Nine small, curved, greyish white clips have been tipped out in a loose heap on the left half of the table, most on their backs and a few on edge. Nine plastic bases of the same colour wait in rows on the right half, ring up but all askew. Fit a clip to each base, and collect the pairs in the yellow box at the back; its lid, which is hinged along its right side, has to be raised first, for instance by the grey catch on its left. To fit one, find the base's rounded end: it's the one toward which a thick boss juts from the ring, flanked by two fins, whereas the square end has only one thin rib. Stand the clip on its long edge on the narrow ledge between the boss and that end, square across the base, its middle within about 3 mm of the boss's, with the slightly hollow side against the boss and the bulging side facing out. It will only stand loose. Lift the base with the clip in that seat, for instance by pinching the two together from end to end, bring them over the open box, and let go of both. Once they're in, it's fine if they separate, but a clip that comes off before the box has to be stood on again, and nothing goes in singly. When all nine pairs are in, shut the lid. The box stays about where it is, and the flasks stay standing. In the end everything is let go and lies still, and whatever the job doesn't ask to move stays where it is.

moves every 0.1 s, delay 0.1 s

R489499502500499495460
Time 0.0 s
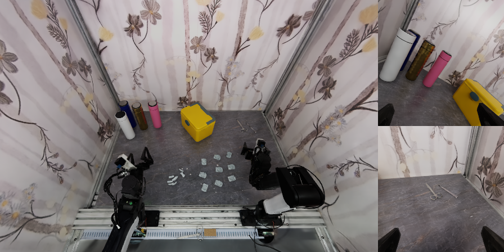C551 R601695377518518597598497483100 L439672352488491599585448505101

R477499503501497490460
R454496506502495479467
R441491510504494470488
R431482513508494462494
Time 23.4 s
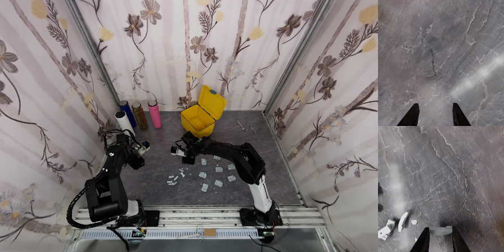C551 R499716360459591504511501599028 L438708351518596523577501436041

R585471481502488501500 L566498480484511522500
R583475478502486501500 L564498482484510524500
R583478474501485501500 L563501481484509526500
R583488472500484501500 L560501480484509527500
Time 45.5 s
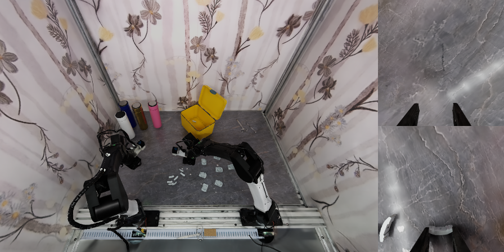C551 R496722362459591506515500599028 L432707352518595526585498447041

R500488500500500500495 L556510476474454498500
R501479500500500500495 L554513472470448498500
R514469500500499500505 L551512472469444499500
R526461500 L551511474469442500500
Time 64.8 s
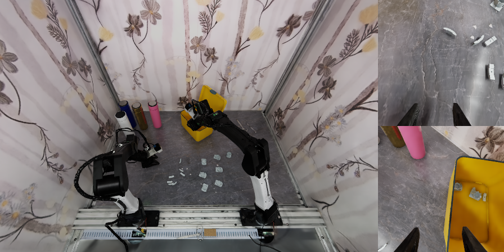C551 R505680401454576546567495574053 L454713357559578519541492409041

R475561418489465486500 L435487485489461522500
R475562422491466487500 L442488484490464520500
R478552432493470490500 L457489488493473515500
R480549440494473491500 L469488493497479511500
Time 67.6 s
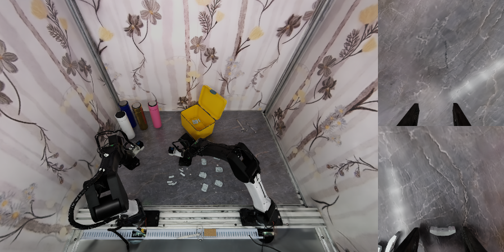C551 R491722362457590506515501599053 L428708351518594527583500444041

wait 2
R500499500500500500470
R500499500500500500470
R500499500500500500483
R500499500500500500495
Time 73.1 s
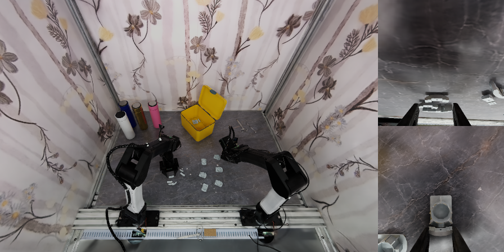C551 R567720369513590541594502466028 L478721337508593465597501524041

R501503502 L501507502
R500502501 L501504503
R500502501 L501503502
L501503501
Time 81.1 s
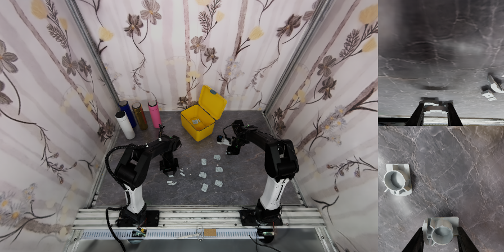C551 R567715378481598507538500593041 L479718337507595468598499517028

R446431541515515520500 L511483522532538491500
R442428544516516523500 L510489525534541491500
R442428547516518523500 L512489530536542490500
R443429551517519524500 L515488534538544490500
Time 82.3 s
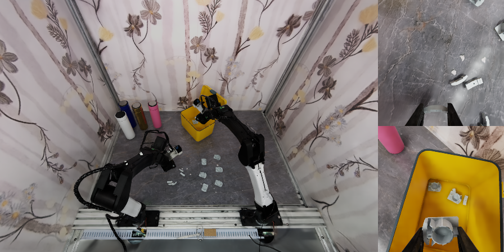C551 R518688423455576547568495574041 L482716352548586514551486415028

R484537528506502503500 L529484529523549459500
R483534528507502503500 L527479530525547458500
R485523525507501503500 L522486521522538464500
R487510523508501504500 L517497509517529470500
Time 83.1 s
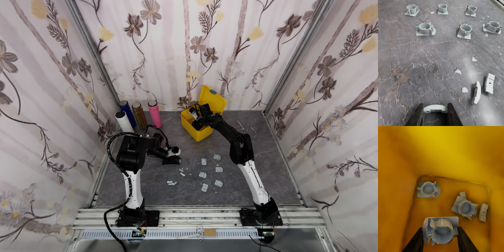C551 R513711430456577546569496572041 L490722360584552485484497401028

R495483512507500503500 L502502506503500494500
R496485511507500503500 L502502506503500496500
R497486509506500503500 L501502507503500497500
R498492506504500502500 L501502507503500498500
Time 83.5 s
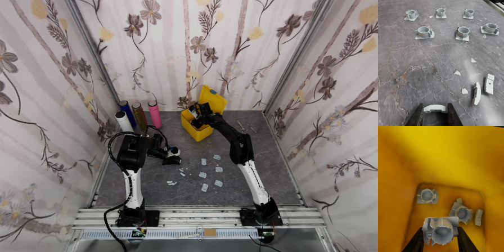C551 R512708432455574549569495572041 L490722360586549485483498401028

R500496503 L501502507503500498500
R501498501 L501502507503500498500
L501502506503500498500
L500502505
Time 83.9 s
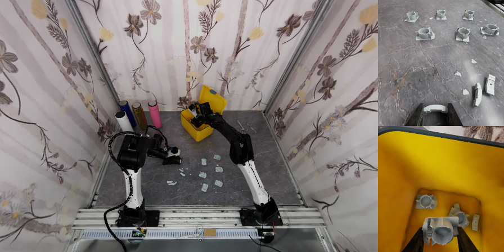C551 R511707434454572551570494572041 L491722361587548485483499401028

L499502504
L499502503
L498502503
L498502502
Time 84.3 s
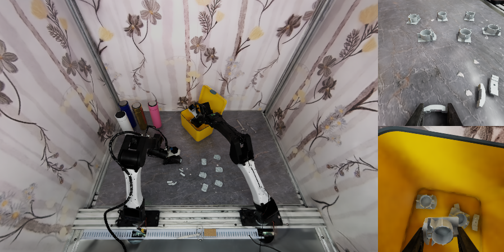C551 R511707434454572551570494572041 L491722361587547485483501401028

L498501501
L498502500
L499502500
L499501500
L499501500
hold
R500500498499500500514 L499501499499499501514
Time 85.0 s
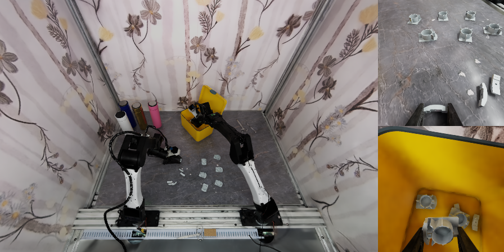C551 R511707434454572551570494572041 L491722362587547486483502401028

R500500498499500500513 L499501499499499501513
R500500499499500500509 L500500499499499500509
L501500496
L501500496
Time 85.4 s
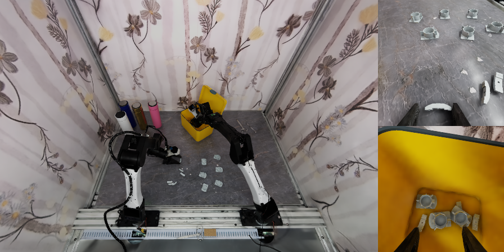C551 R511707433454573551570494572053 L491722363587548487484502401041

L501500496
R504488498 L501500496
R509476496 L501500496
R513459490 L497492497
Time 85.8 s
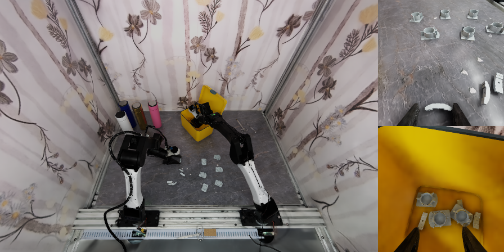C551 R512707433454574550569494572053 L491722363587547487484502401041

R517441485 L494484498
R520428483503500501500 L488478498499499502500
R521426481503500501500 L482472499498496503500
R508443465500495498500 L467469498497486508500
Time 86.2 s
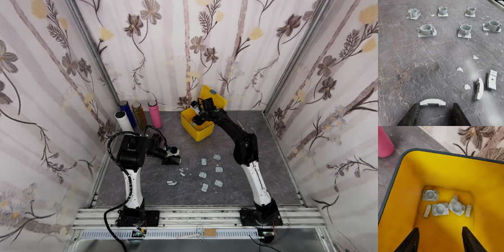C551 R515692429454573550570495571053 L488722361585550486485499401041

R494463449496489495500 L454468496495477512500
R479484429492483492500 L441471492492468516500
R467496416490477490500 L435475494491463520500
R461512411489475490500 L432480493490460522500
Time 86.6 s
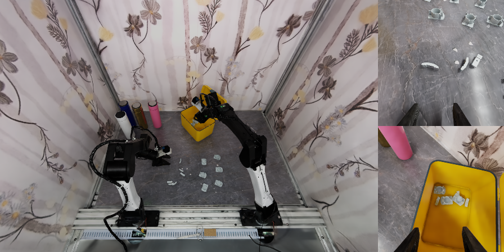C551 R515679415452575545564494577053 L472716358577564503509494401041

R463522414491475490500 L430482492489459523500
R471539423492478490500 L429483490488458523500
R474549431494480490500 L428484488487457523500
R474551438496481492500 L435486487488461520500
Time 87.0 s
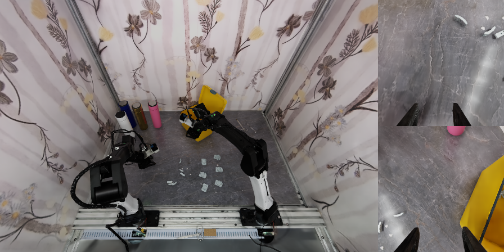C551 R502688387453585523542499591053 L448712356551583524551494414041

R471548443499482494500 L442487487489464518500
R472537453501484496500 L457488490492473513500
R475528463502486498500 L469487495496480510500
R482522480504491500500 L483486501500488505500
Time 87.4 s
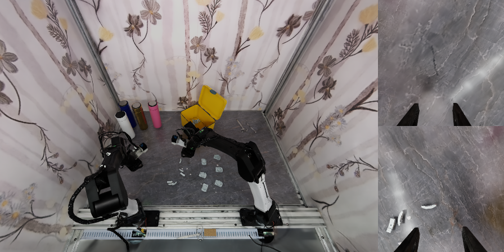C551 R495706366459591507524504597053 L431712350524594525577497436041

R490525491503495500500 L492484506503493502500
R496524498502497500500 L498484509505496500500
R498520503 L500483510506498499500
R498520504 L501483511507499498500
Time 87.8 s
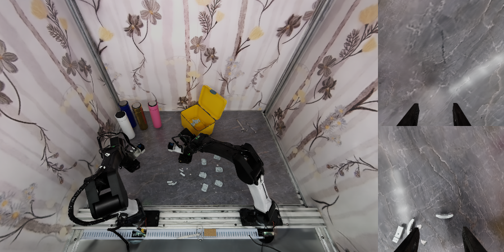C551 R491711361458591506518502598053 L427712348517596522582499442041

R499522502 L502483511507499498500
R501525501 L503485510506499497500
R502527500 L503489508504500497500
R502527500 L503495504502500497500
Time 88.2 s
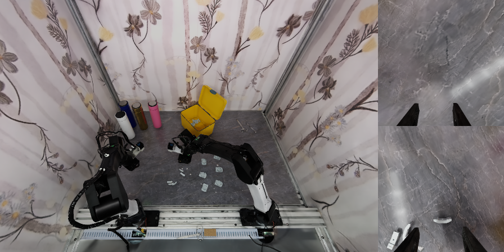C551 R490713362456590507518501598053 L427709351516595526582502443041

R501527500 L503499501
R501526500
R502526500
R502523500
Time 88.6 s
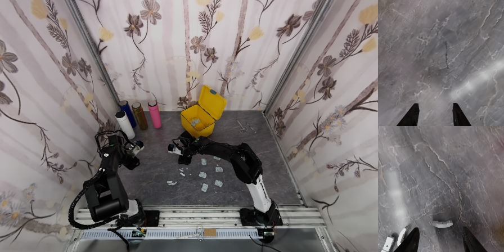C551 R490716362457590507518501598053 L428707351518594528582501443041

R502519500
R502517500
R502515500
R503515499
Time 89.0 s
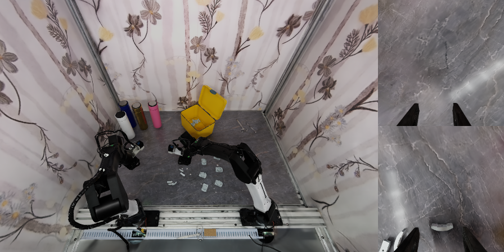C551 R490718362456590507518501598053 L428707351518594528582501443041

R503516499
R503514499
R503510499
R501503500
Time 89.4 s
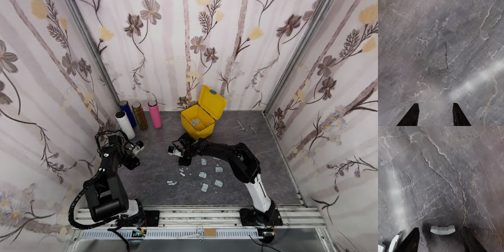C551 R491721362458591506517502599053 L428707351518594528582501443041

hold
R499498501
hold
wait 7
R500498500500500500470
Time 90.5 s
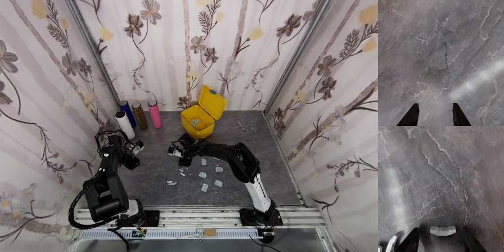C551 R491722362459591506517501599053 L428707351518594528582501443041

R500498501500500500470
R500498500500500500483
R500499500500500500495
R500499500500500500495
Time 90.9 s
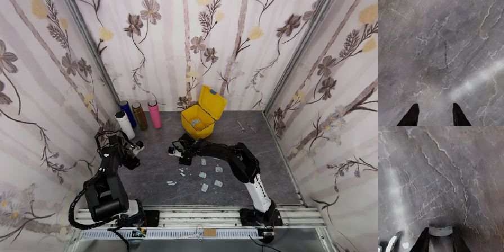C551 R491722362459591506517501599028 L428708351518594528582501443041

R500498500500500500495
R500499500500500500505
hold
R500488500 L512501496496496501500
R501478500 L525502491491492502500
R513469493500502500500 L549504480481482505500
R527463486500503500500 L564503470474473508500
R551463472500506501500 L572504461468463510500
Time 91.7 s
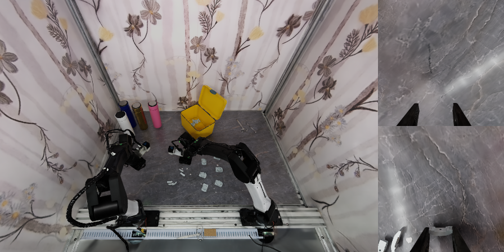C551 R492719361459591506517502599028 L439710348515597517585496447041

R568466463500508501500 L571504457465456513500
R578473459500510501500 L565503462466453514500
R576476460501511502500 L561502464467454515500
R573486461502511503500 L545505470475461512500
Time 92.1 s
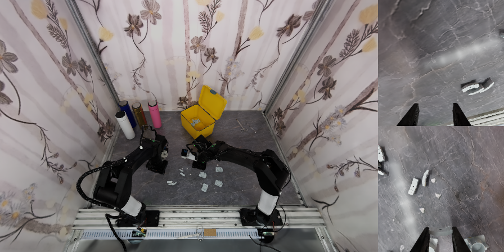C551 R514708348461592507523502597028 L466713337504599485596492473041

R573497460502510503500 L533508476480468509500
R574509459501510502500 L516511484488478506500
R574516459500510501500 L508513492493486504500
R566517463500509501500 L504508498497492502500
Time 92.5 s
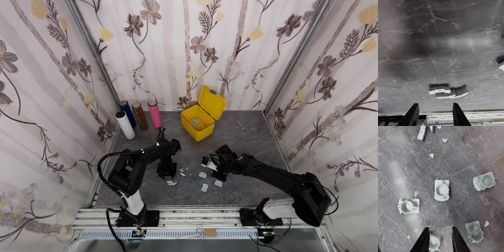C551 R539707334460591514533501594028 L476717330502595468600498501041

R558516465500506500500 L503505498498495501500
R540518472499503500500 L502502497498497501500
R527522477 L501501497
R509526485496499500500 L500501496
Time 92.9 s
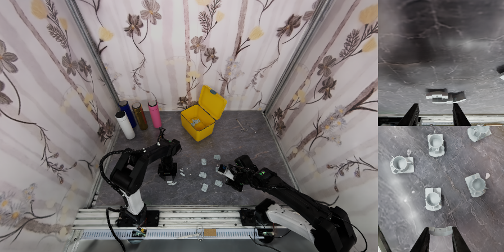C551 R557710326461590521543498590028 L477718331503594467600499507041

R498527492496498500500 L500501496
R490520498 L500501497
R486513503 L499500497
R485508505502500503500 L499500498
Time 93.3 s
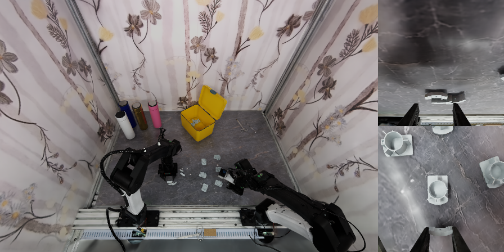C551 R559717324463592516542501591028 L477719330503594467600499507041

R486507506502501503500 L499499498
R488507505 L499499498
R490507505 L499499498
R493506503 L499499498
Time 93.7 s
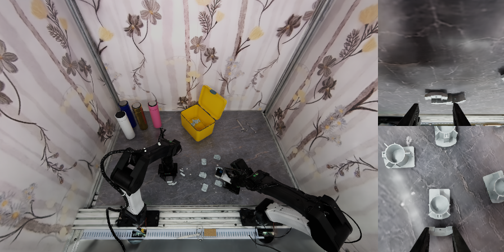C551 R554719325461591516540500592028 L477719330503594466600499507041

R496504502
R498503501
R499503500
R500503499
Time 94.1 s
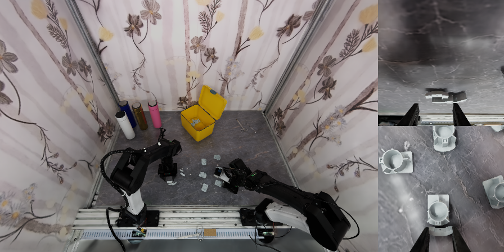C551 R552719326461590517540500592028 L477719330503594466600500507041

R500503498
R500504498
R501503498
R501502499
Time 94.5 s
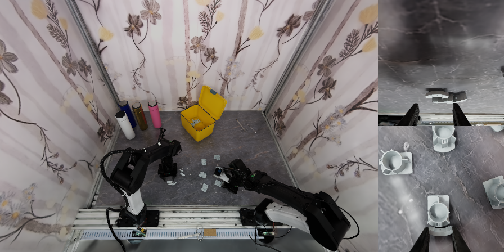C551 R552720326461590518541500591028 L477719330503594465600500507041

hold
hold
hold
hold
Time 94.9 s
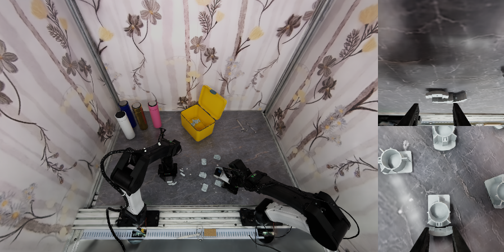C551 R552720326461590518541500591028 L477719330503594465600500507041

R499500501 L500505500
R498501501 L500509500
R498502501 L501513501
R497502501 L503515503
R497503500 L503512505
R497503500 L503508505
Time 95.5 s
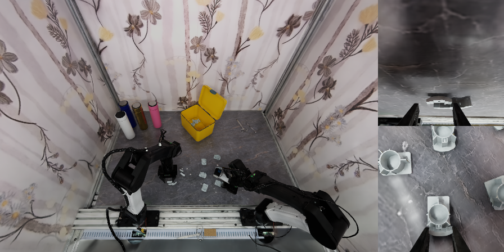C551 R552721326461590518541500591028 L476721328502593464600501507041

R498502500 L503505506
L503504505
L502504504
L502504504
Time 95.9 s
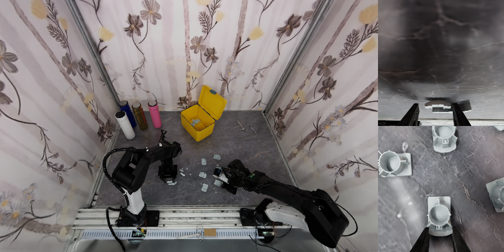C551 R551721326460590518542500591028 L476722329502593465600500507041

L502503503
L501502502
hold
hold
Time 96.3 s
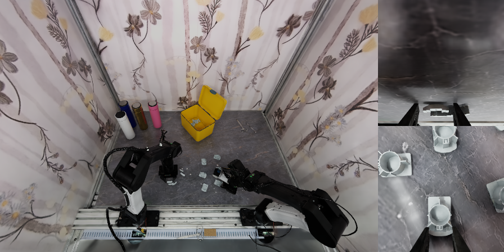C551 R551721326461590518541500591028 L477723330503594466600500507041

hold
hold
R500500500499500500538
R500500500499500500538
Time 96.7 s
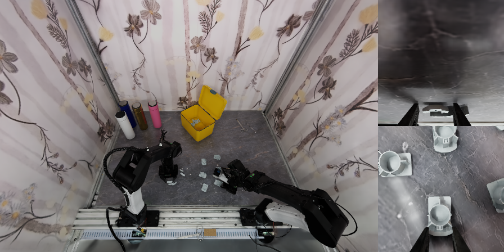C551 R551721326461590518541500591035 L477723330503594466600500507041

R500500500499500500523
hold
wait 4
R499489500
R499480499500501500500
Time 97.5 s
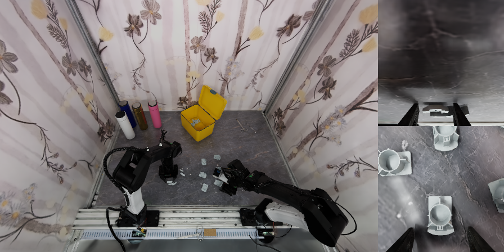C551 R551722326461591517541501591065 L477723330503594466600500507041

R497477500499510500500
R497479501497519499500
R499490501493538497500
R501498502489554495500
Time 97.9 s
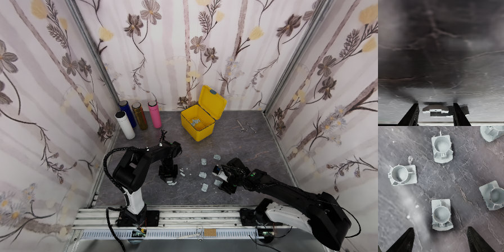C551 R549716326462590519549502587065 L477723330503594466600500507041

R502501505488568495500
R503501509488577494500
R505499511490581494500
R506498511491581494500
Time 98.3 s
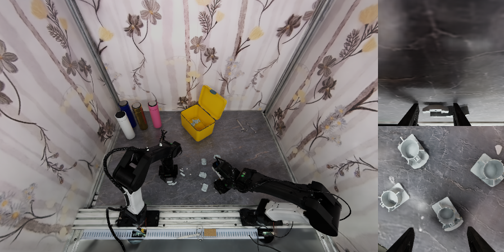C551 R546716325480595522588508547065 L477723330503594466600500507041

R509498508493573494500
R511499504494564494500
R512499501496549494500
R512499500497537494500
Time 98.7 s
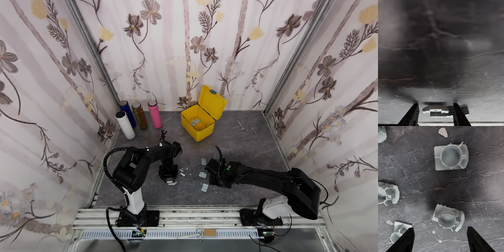C551 R544716328497598519598506482065 L477723330503594466600500507041

R512499499499523494500
R512499500501514495500
R511499500501507495500
R510499501502504495500
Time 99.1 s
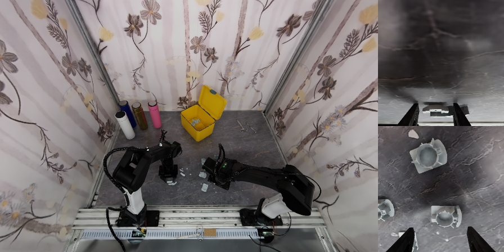C551 R545716327502599516591504459065 L477723330503594466600500507041

R509499501502502495500
R509498501502502495500
R508499501502501496500
R505499501501500497500
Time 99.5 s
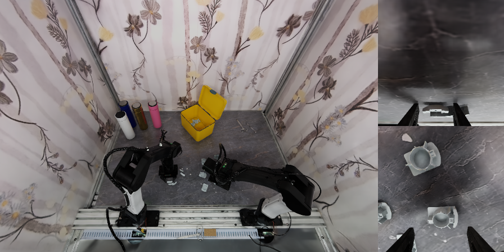C551 R546716327505598516590503457065 L477723330503594466600500507041

R502499501
hold
hold
hold
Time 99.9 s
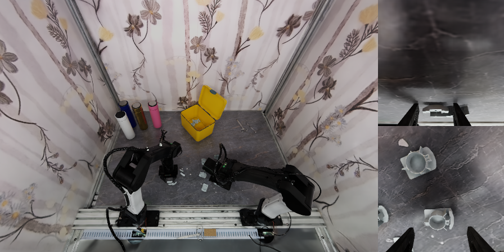C551 R547716327507598517590501456065 L477723330503594466600500507041

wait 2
R499504500
R499508500
R499513500
R498516500501499501500
R499518499
